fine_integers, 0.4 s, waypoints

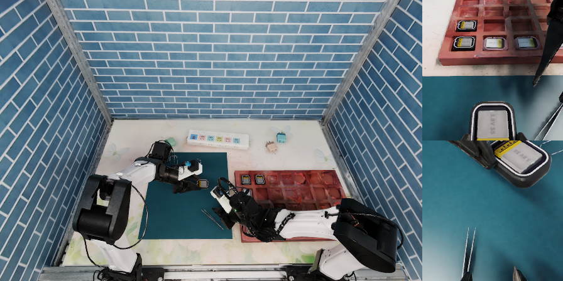R 227 19 69, 52 59 -62, 75 -66 0, 33. L 305 96 107, 0 -86 -51, -100 -1 0, 36. Camera -121 65 881, 64 -2 -77, -1 -100 2
22745,1914,6880,-23099,-10541,-11261,3251,30463,9622,10733,16001,-15868,9051,3629

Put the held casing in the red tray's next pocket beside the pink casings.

25622,1323,9253,-18876,-13227,-10707,4350,30462,9623,10728,15989,-15870,9045,2914
